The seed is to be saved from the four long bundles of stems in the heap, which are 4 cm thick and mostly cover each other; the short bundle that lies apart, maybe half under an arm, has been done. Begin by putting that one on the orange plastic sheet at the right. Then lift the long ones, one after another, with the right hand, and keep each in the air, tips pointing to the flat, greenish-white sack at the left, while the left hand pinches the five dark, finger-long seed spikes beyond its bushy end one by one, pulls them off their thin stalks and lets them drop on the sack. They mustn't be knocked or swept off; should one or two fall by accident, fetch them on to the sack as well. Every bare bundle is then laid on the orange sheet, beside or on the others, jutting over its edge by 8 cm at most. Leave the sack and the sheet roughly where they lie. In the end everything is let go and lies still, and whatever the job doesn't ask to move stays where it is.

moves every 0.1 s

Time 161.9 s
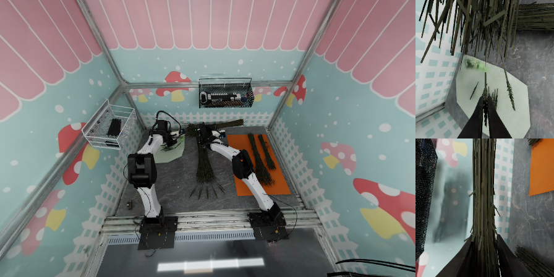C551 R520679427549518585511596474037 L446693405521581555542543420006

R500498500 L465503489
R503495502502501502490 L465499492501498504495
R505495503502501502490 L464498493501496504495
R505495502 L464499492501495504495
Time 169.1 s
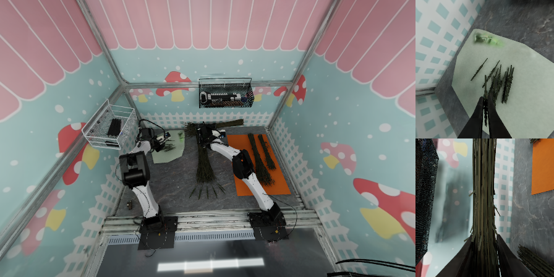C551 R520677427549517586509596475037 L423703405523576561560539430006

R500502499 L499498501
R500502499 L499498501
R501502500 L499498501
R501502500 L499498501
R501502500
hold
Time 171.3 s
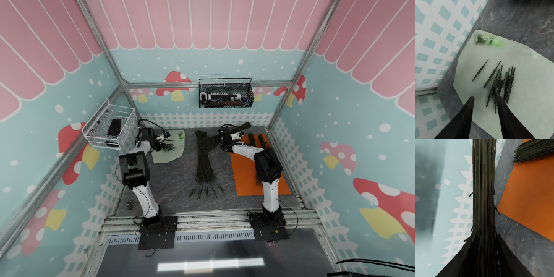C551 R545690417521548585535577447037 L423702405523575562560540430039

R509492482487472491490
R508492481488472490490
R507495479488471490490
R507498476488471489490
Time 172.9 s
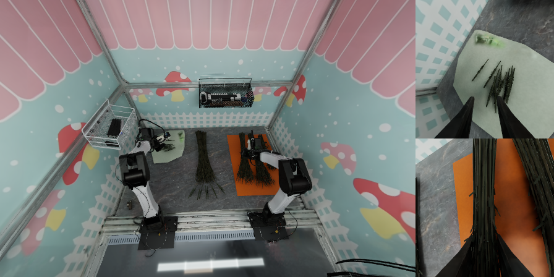C551 R572710388483580557594530486037 L423702405523575562560540430039

R484499502507485502490
R483503502506489503490
R485508502504492504490
R485510503503493504490
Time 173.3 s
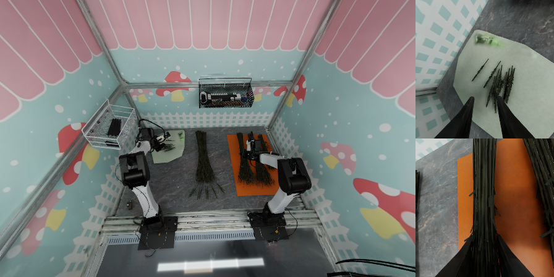C551 R571713388480578559595529494037 L423702405523575562560540430039

R486509503503493503490
R486506503503494503490
R487501502503494503490
R487501502502494503490
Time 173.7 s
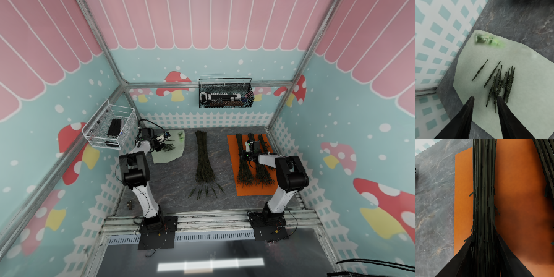C551 R570717389479578559595529495037 L423702405523575562560540430039

R487503502502494503490
R486505503502494503490
R486505503502494503490
R486505502502494503490
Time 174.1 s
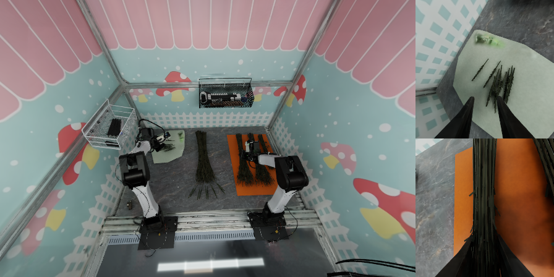C551 R570717389479578560595529495037 L423702405523575562560540430039

R487505502501494503490
R487505501501494503519
R487505501501494503519
R487505501501494503517
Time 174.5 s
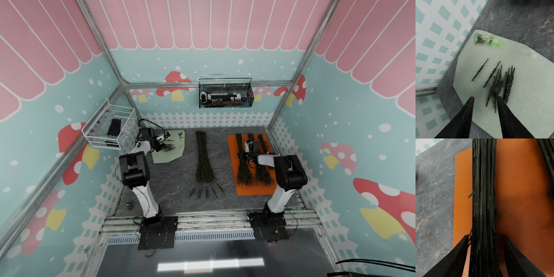C551 R570718390479577560595530496055 L423702405523575562560540430039

R488502498500495503500
R491500497500495503500
R494501497499497502500
R497501497
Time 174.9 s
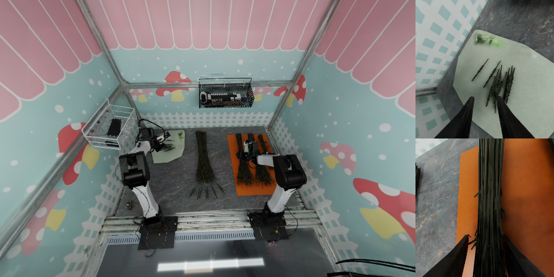C551 R568718390476576561595531499055 L423702405523575562560540430039

R497501497
R497501497
R497501497
R497501498
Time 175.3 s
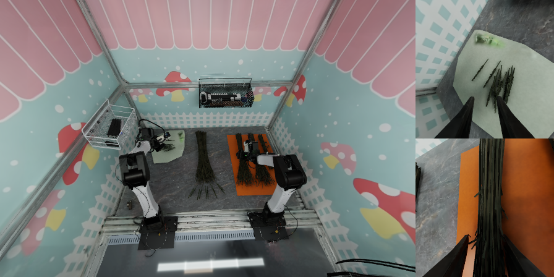C551 R568718390475576560595532499055 L423702405523575562560540430039

R498501498
R498501498
R498501498
R499501498
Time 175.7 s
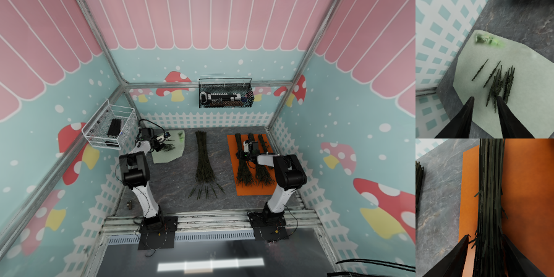C551 R567718390473576560594533500055 L423702405523575562560540430039

R501501499
R502501499
R502501499
R501501499
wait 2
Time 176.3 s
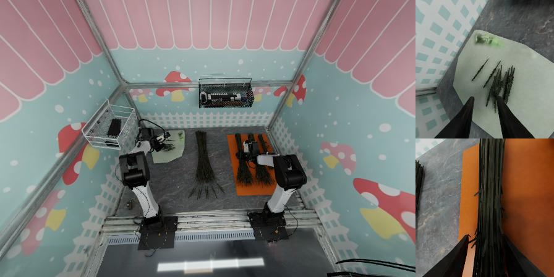C551 R567718390473576559594533500055 L423702405523575562560540430039

hold
hold
hold
hold
hold
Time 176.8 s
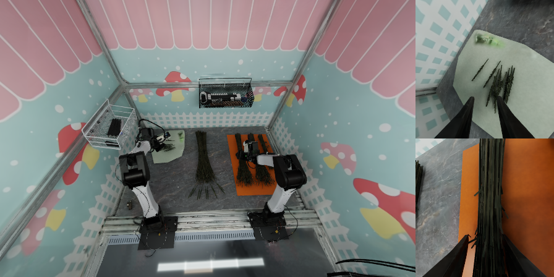C551 R567718390473576559594533500055 L423702405523575562560540430039

hold
R504486496 L499493501501502504500
R505472492 L499486502503503509500
R507458489 L498478503504504512500
R506456495503500500500 L498476505505503512500
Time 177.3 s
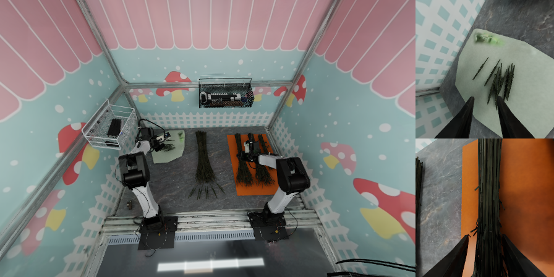C551 R567714385474579556595532499055 L422701404520576562556543429039

R501452502505500500500 L497469507506505516500
R496451507505500500500 L498462510507506520500
R482455510504499499506 L499459511508507522500
R472457512504499498506 L499458510508507522500
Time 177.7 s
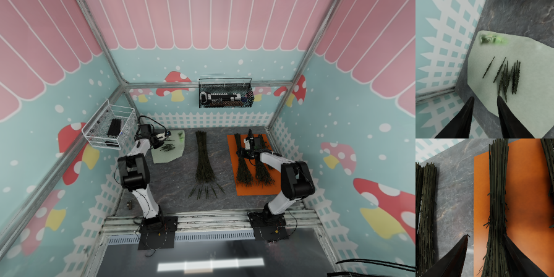C551 R563703385472579555595532502059 L421692406512575566543555429039

R468463512504500497500 L498463509507506520500
R469470511502502496500 L496466508507505519500
R470477511501503496500 L497467508507505519500
R472482512501504495500 L498467507506505519500
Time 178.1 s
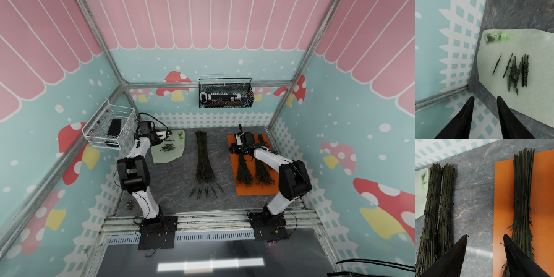C551 R549695386472579554595529507060 L420685407504572569529565430039

R471488510500504495505 L499463509507505519500
R469490509500503494505 L499461509508506519500
R470491510500503494500 L498462508508505519500
R468491509501503494500 L498462508507505519500
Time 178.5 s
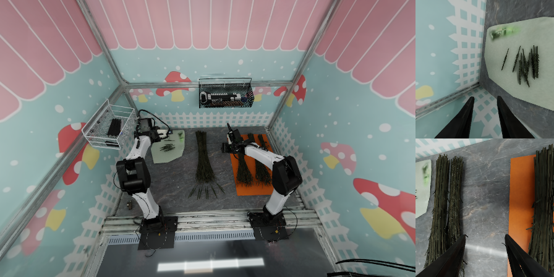C551 R535694386475583550597524509065 L419678408497569572513572432039

R468492509501503493500 L498461509508505519500
R469493508501503494500 L499462509508505519500
R468493509501502494500 L499462508508505519500
R468494508501503493500 L499459509508505519500
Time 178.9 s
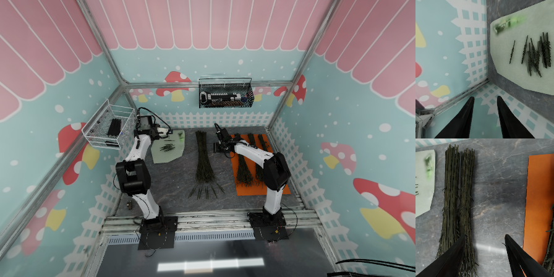C551 R523694386478585548598519511065 L419672409492566575499575434039

R468494509501503493500 L499458510509505519500
R467495508501503494500 L499457509509505519500
R469497507500503494500 L499458508509505519500
R472498507500503495500 L499458509510505518500
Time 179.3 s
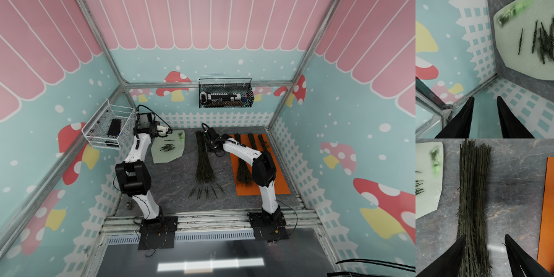C551 R509694386482587545598513514065 L418664410487561578483577438039

R483498507501503496500 L500464508509503514500
R489500507502504497500 L501470507508502509500
R491500508503505497500 L502475507507501506500
R488499511504505499500 L502477507507500504500
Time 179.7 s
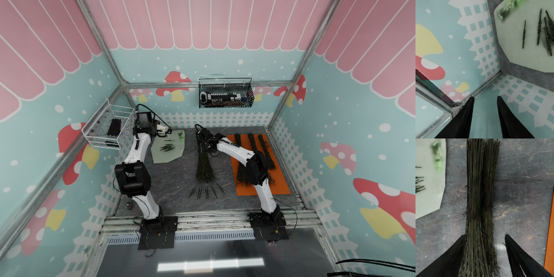C551 R501695385485589544599510514065 L417661411485558580473576440039

R487499510504504499500 L502477507507499503500
R491498510503504500500 L502477507507499503500
R493497511504504500500 L502480506506499502500
R495496512504504500500 L501487504504500501500
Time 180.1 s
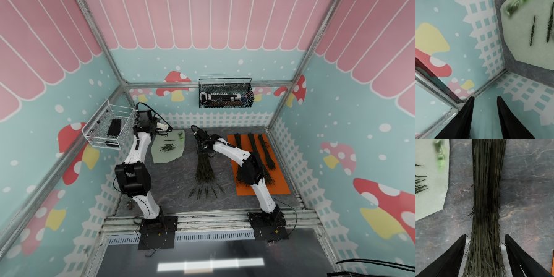C551 R497697385486589543599509514065 L418656412484553583472578444039

R494497511504503500500 L499495501
R493497511504503500500
R494497511504503500500
R497497511504503500500
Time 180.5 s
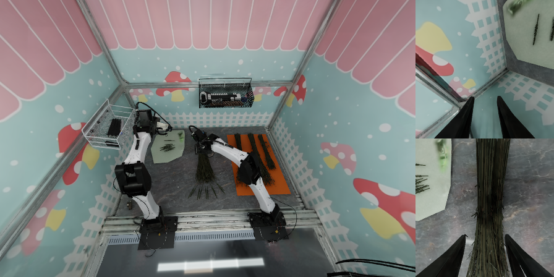C551 R495697385486589543599509514065 L418655413483552584471579445039

R500496512504504500500
R502496512504504500500
R502495512504504501500
R501495512504503501500
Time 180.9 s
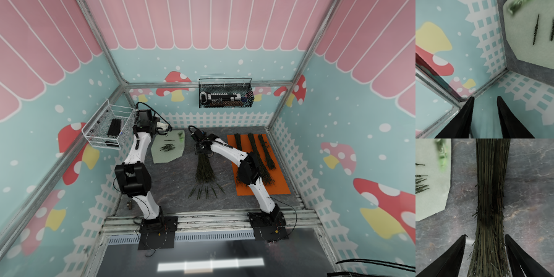C551 R494697385486589543599509513065 L418655413483552584471579445039

R501495512504503501500
R501495512504503501500
R501497509503502501500
R500498506
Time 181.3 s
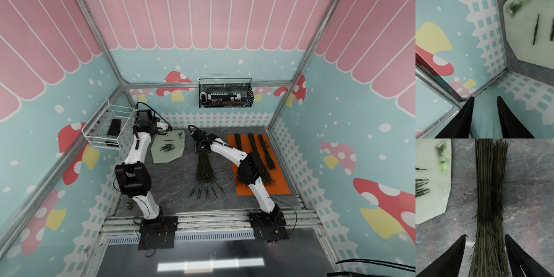C551 R494696386487588545599509512065 L418655413483552584471579445039

R500499505
R500499504
R500500502
hold
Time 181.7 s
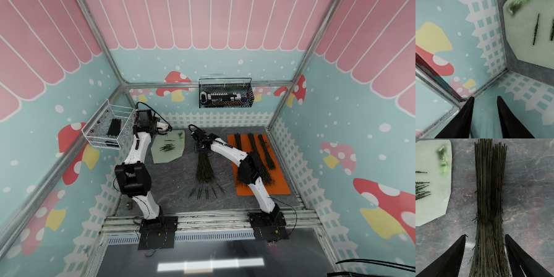C551 R494696387487588546599509511065 L418655413483552584471579445039

hold
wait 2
R497513503
R494524507
R493532508
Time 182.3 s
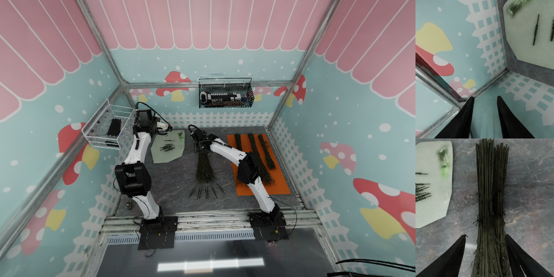C551 R493699389486587547599510511065 L418655413484552584471579445039

R495531507
R497527505499499499492
R499521504499499499492
R500518504
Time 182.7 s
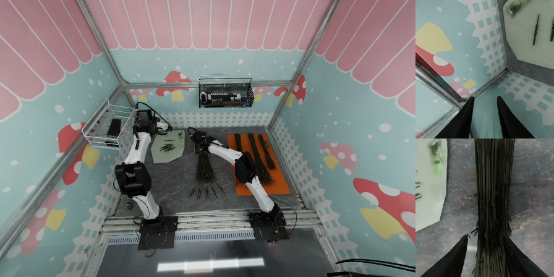C551 R491706391486587547599510511058 L418655413484552584471579445039

R501518502
R501517501
R501516500
R501517500
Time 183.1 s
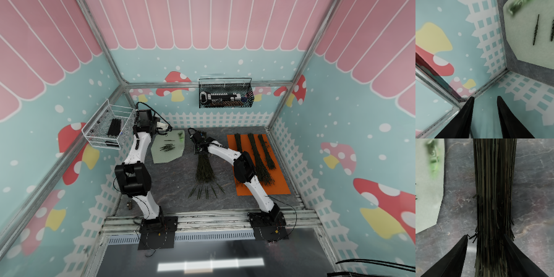C551 R491708393486587548599510510058 L418655413484552584471579445039

R501518500
R502517499498498498500
R503514498498498498500
R503510497498498498500
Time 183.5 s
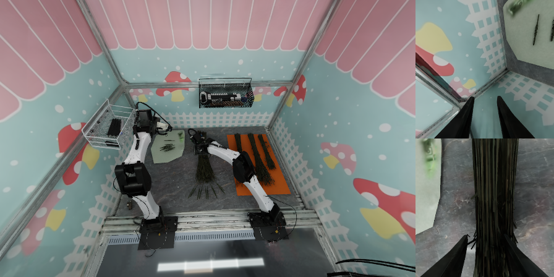C551 R491711393486587548599510510058 L418655413484552584471579445039

R502508497498498499500
R502508496498498498500
R502508496498498498500
R502507496498498499500
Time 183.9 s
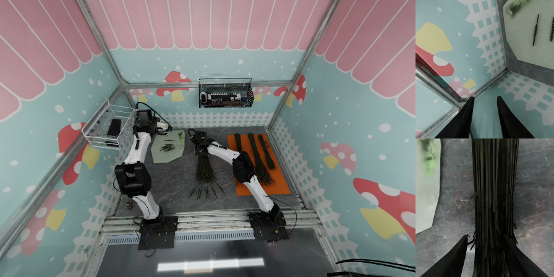C551 R491712393486587548599510511058 L418655413484553584471579445039

R502506496
R501505497
R501504497
R502504497
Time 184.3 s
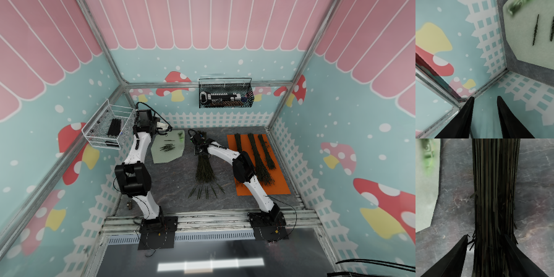C551 R491712393486587548599509512057 L418655413484553584471579445039

R501504497
R501504497
R501503497
R501504497
R501503497
R501504497
R501504497
R501503497
R501503497498500500460
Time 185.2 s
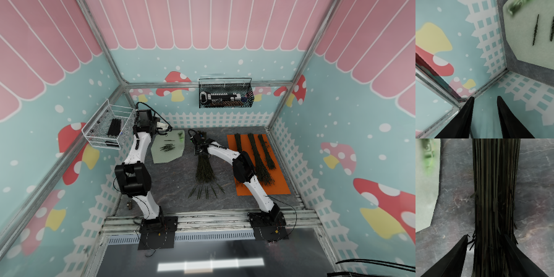C551 R491712393486587548599509512057 L418655413484553584471579445039

R502503497498500500460
R496503497498499502460
R497503497499500501463
R497503497499500501464
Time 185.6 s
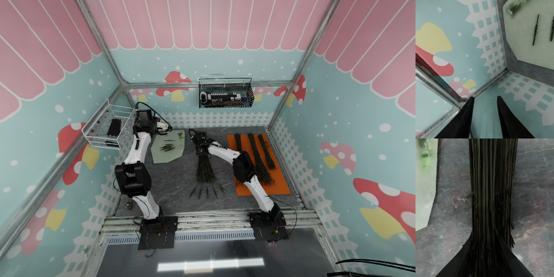C551 R492712393487587547599508512037 L418655413484553584471579445039

R498502497499500501464
R499492498
R499482498
R499472498
R499463499
R499466501
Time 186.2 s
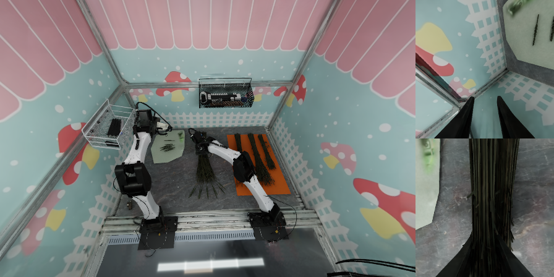C551 R492710392487589544599509513036 L418655413484553584471579445039

R500472502
R502481502
R502482502
R500481504503501500490
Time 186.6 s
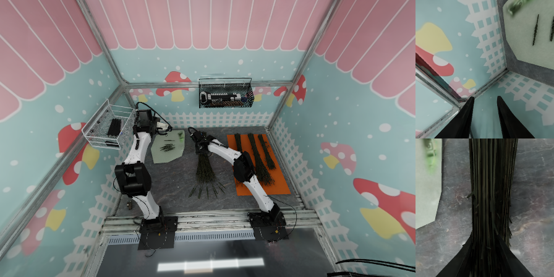C551 R492708392487589543599508513036 L418655413484553584471579445039

R499481505504501501490
R499482505504501501490
R501488503503501500490
R501490503
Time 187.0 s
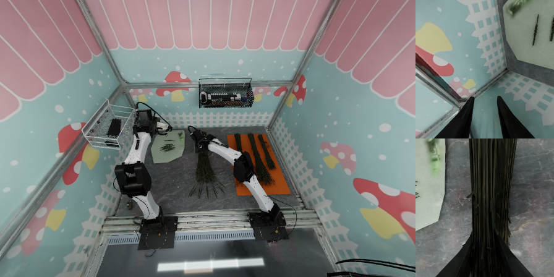C551 R492705392487589544599509512036 L418655413484553584471579445039

R500490503
R500493502
R500496501
R500498500
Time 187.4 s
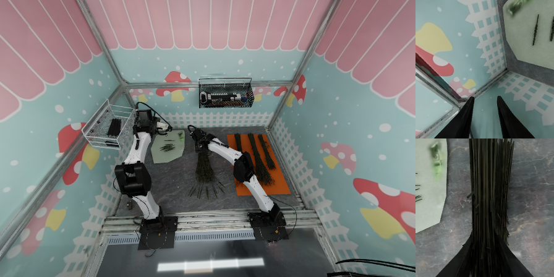C551 R492704393487588546599508512036 L418655413484553584471579445039

hold
R499498499
R499498499
R499498499
R499498499
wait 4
R509490503501508503490
R518481506502515506490
R528476511503521507490
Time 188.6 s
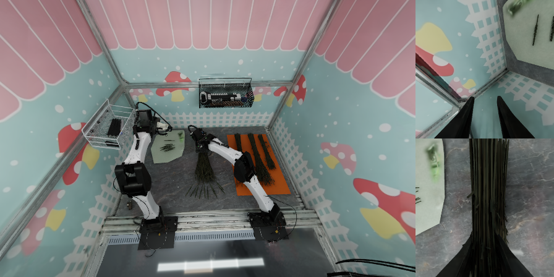C551 R494703392489588546599510505036 L418655413484553584471578445039

R533472516504525509490
R538474523505527509490
R541482526505528508490
R541489527505528507490
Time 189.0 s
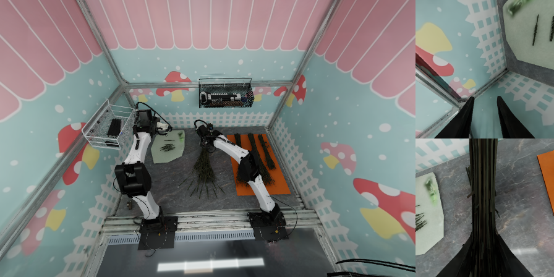C551 R504695398495585552597518481036 L418655413484553584471578445039

R540493527505527507490
R539495528506527508490
R538494529507527508490
R537492531509527509490
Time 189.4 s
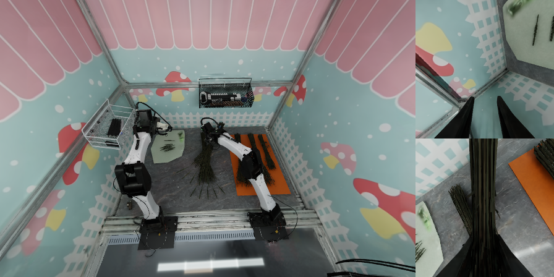C551 R516696405505583555587524457036 L418655413484553584471578445039

R535492532510526510490
R532494532511526510490
R530497531511525510490
R526498530512525510490
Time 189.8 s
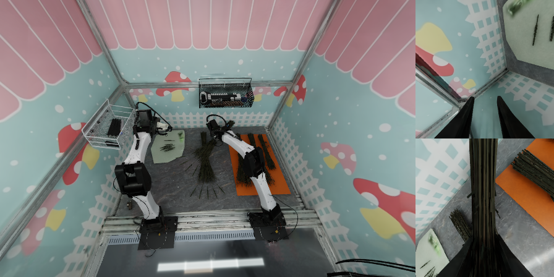C551 R525693413512579561572535440036 L418655413484553584471578445039

R522500530513524511490
R517501529514523511490
R514502529515523511490
R510503526516522511490
